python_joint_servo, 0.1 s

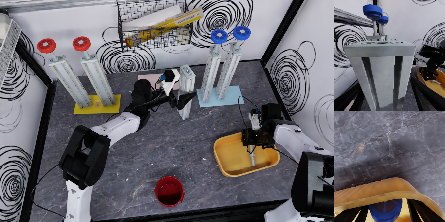R joints -8 100 57 -33 -2 -7, 344 -349 34, 25 0 -97, -1 -100 -1, 70. L joints -28 126 85 43 38 -1, 487 -70 235, 40 -92 2, -92 -40 0, 90. Camera 15 4 865, 50 1 -87, -1 -100 -1
right.servo_j([-0.142, 1.747, 1.003, -0.582, -0.043, -0.127])
right.gripper.move(0.070)
left.servo_j([-0.494, 2.196, 1.478, 0.744, 0.672, -0.013])
left.gripper.move(0.090)

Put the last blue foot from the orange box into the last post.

right.servo_j([-0.132, 1.754, 0.983, -0.563, -0.044, -0.124])
left.servo_j([-0.493, 2.200, 1.478, 0.748, 0.649, -0.012])
